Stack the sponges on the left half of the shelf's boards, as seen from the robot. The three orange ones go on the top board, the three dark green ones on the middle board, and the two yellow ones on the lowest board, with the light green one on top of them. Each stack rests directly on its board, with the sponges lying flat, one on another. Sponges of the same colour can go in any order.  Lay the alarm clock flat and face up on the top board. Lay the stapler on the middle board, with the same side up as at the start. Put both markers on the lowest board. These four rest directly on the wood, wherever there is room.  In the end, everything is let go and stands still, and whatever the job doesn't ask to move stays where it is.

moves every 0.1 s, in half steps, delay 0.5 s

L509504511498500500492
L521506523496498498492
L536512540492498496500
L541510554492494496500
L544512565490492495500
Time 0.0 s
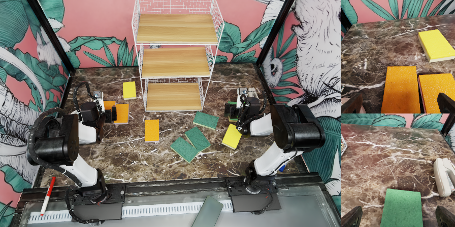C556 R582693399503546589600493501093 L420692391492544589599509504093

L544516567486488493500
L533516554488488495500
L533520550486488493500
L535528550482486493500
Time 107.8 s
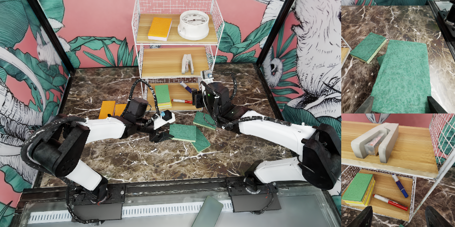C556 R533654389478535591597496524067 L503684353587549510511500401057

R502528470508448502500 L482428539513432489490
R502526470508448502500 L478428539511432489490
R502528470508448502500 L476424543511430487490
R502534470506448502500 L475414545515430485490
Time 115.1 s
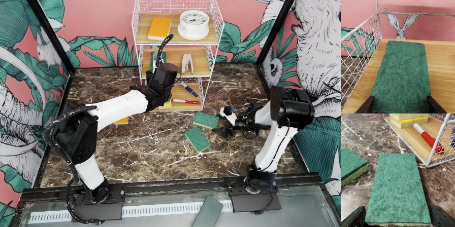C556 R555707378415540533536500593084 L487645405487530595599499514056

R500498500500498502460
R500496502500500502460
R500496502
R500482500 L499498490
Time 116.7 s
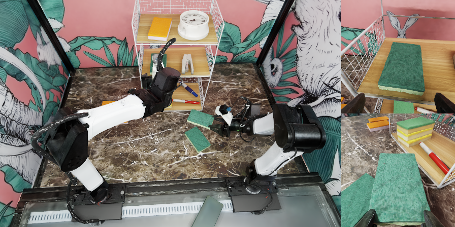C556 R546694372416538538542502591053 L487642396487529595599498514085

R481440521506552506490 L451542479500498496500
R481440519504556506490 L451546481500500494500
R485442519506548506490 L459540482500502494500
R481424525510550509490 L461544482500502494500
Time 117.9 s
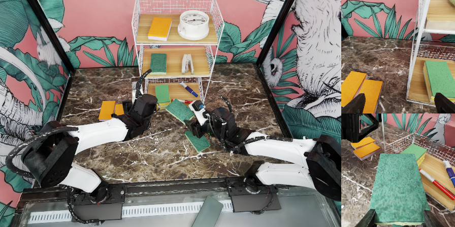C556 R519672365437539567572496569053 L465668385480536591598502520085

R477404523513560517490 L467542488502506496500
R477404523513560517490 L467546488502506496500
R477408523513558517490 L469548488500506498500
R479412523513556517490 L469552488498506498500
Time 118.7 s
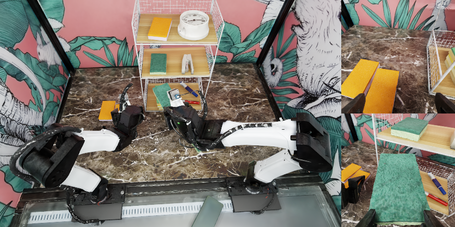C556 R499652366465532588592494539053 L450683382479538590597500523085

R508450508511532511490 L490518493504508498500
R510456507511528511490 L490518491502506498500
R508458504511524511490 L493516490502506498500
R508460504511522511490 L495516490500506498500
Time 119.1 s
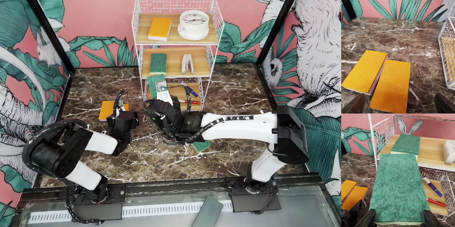C556 R491643368480529594598496522053 L444691381478540589597501524085

R506460504511522511490 L495516490500506500500
R506458504511522511490 L493518490500506500500
R506460502511520511490 L495518488498506500500
R512464501512516509490 L497512488498506500500
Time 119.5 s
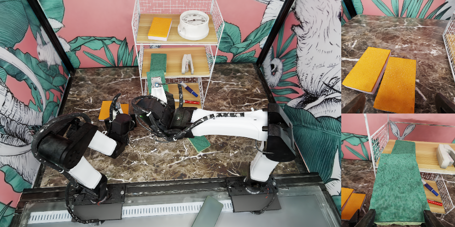C556 R489640369489528595599496513053 L441694380478540589597501524085

R514468501512514509490 L503504490500508500500
R514470501512514509490 L503504490500508500500
R514468503511514511490 L503506488498506500500
R512468503511512511490 L503508488498506502500
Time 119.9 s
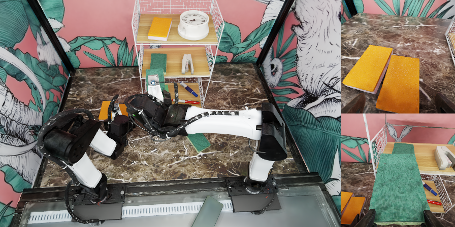C556 R487638370493527596600496508053 L439697380478540589597500524085

R512468503511512511490 L503506490
R510470501511510511490 L502502494
R508474500509508511490
R504480500506506508490
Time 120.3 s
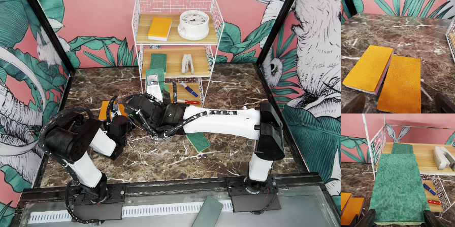C556 R487638370495528596600496506053 L439697380479539590597499523085

R504486502504504504490
R502492500
hold
R500504500
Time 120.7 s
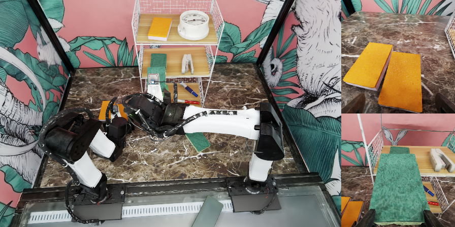C556 R488636370498524597600497503053 L439698379480540589598501521085

R500504500
R500504500
R500504500
R500504500
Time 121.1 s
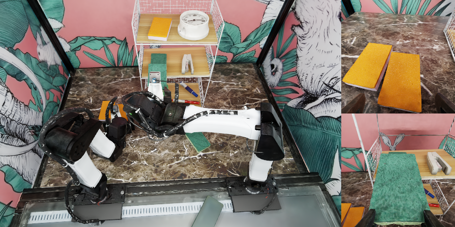C556 R488633370500522598600501500053 L439698379481540590598500521085

R500506500
R500504500
R500504500
R500504500
R499506512 L500504500
R499508524496498500490 L500510502
R498510544 L498516504
R499510560496500500490 L498522504
R498514578 L500522506500498498500
R491518588496500500490 L498522508
R486516565 L498514508
R484508565 L497512510
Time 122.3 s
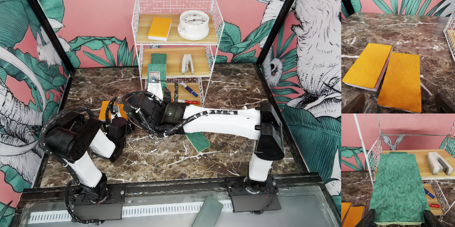C556 R488633371499522597600500501053 L439698379481540590598500521085

R482498563498496504490 L499510512506498496500
R482494567500496506490 L501514512
R487496559500498506490 L501512512
R489502549 L501504516506498496500
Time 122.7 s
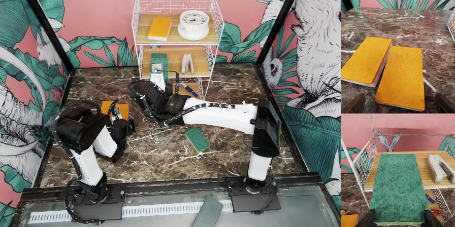C556 R490635382502524597600499498053 L439703379480541589598502521085

R486502541500496504490 L501502516506498496500
R486500539502496506490 L501504516
R488500537502498506490 L499506514
R490498534502498506490 L499504512
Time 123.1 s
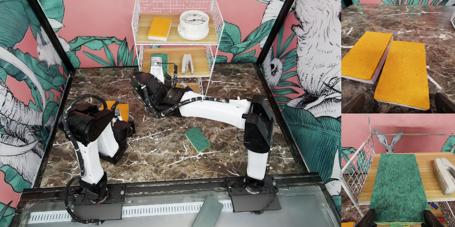C556 R490637391502526597600499498053 L438706379480542589598502522085

R488498529 L499506510
R490498530 L499506510
R490498530 L499508510
R490498528 L499506510
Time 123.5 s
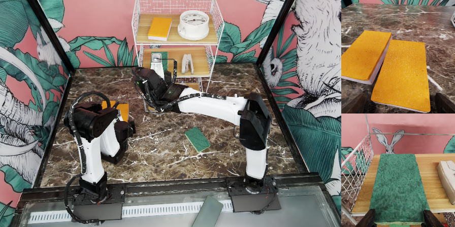C556 R489638397501527596600498499053 L439707380480541589598501522085

R491496522 L501502510
R491494518 L501502510
R491494514 L502502508
R493494514 L502502508
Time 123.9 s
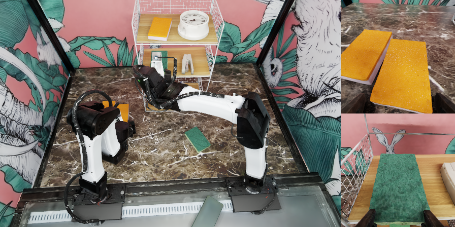C556 R489639399501527596600499499053 L438708380479540589597501522085

R493494514 L502502506
R493494514
R493496512
R496498508
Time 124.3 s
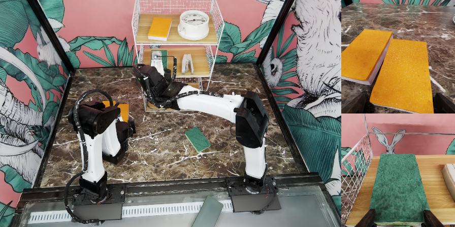C556 R489639401501527596600499500053 L438708381479540589597500523085

R498498504
hold
hold
hold
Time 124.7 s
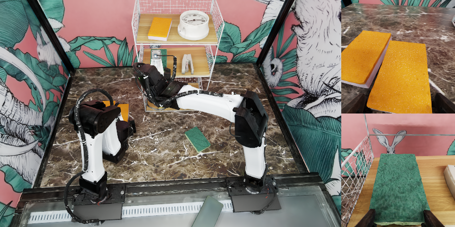C556 R488639402500527596600500500053 L439708382479539590597500522085

hold
hold
R502500500500500498527 L500502498498500500460
R500500500500500498527 L500502500500500500460
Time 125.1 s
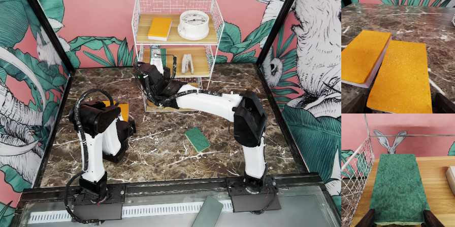C556 R488639403500526596600501500053 L439708382480540590597500522085

R500500500500500500524 L500502500500500500460
L500502498500500500460
L498500498500500500460
L500500500500500500460
hold
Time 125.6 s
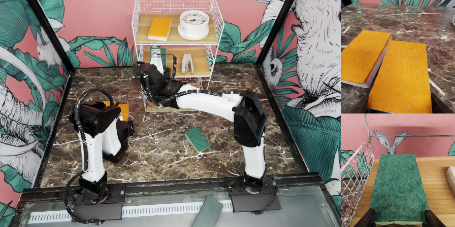C556 R488639403500526597600501500067 L439708382480540590597500522062

R500490494 L500490498
R501480490 L500480498
R503462482 L504462494
R505450474 L507448490
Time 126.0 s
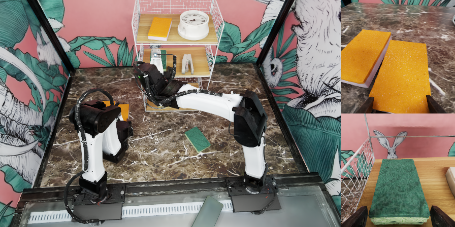C556 R488638403500526597600501500079 L439709382479540589597500522056

R523466455498500498500 L513440481498502502490
R538484434496498498500 L516442471494502504490
R553508419496496498500 L518444463492502506490
R561520419496496500500 L516448461490500507490
R554518435 L510466463486498507490
R545520446502500506500 L510466466485498509490
